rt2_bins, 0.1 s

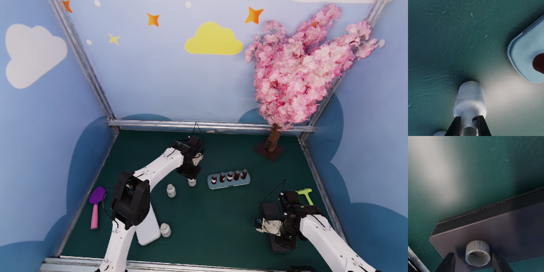R 149 -301 46, -1 0 -100, 94 -35 -1, 38. L 418 56 73, 16 -10 -98, -49 -87 1, 17. Camera -56 -1 860, 68 0 -73, -1 -100 0

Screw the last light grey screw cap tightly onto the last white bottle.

0 128 128 128 128 128 128 150 122 129 130 128 128 128 255
